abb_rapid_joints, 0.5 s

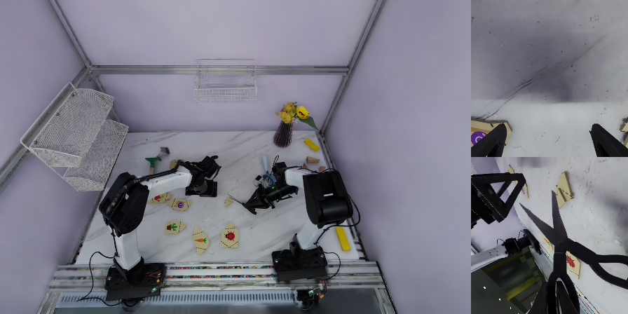R joints 5 93 44 -47 -61 8, 206 -137 90, -14 87 -48, -19 -50 -85, 8. L joints -43 110 75 -44 -10 -35, 305 56 48, 25 -1 -97, -13 -99 -2, 85. Camera -179 -38 904, 62 -6 -79, -10 -100 0
T_ROB_R: MoveAbsJ [4.6,92.6,43.7,-47.1,-60.8,7.9], vmax, fine, tool0;
T_ROB_R: g_MoveTo 8.4;
T_ROB_L: MoveAbsJ [-42.7,109.6,74.7,-43.8,-9.9,-34.7], vmax, fine, tool0;
T_ROB_L: g_MoveTo 84.8;

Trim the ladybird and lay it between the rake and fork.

T_ROB_R: g_MoveTo 0.0;
T_ROB_L: MoveAbsJ [-56.8,106.0,70.7,-44.8,-13.7,-50.2], vmax, fine, tool0;
T_ROB_L: g_MoveTo 85.4;
